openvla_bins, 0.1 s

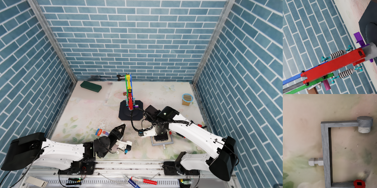R 97 241 722, -2 60 80, -9 -80 59, 35. L -112 201 762, 50 -51 70, -41 57 71, 35. Camera 861, 1 -65 -76

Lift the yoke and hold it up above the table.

127 134 137 129 127 128 97 128 128 128 128 128 128 98
